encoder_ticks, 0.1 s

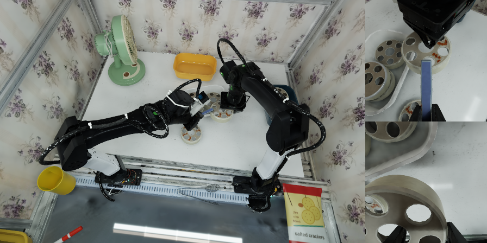R joints 24 103 91 -79 2 31, 292 -169 146, 1 -1 -100, -9 -100 1, 41. L joints -57 78 58 -17 1 0, 226 -37 199, 44 -65 -61, -83 -56 0, 10. Camera -196 8 894, 49 3 -87, 7 -100 0
2319,3216,3078,1147,2066,2397,41,1395,2939,2708,1855,2056,2045,10

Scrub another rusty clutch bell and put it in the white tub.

2326,3197,3075,1149,2075,2421,0,1396,2926,2694,1841,2063,2048,0
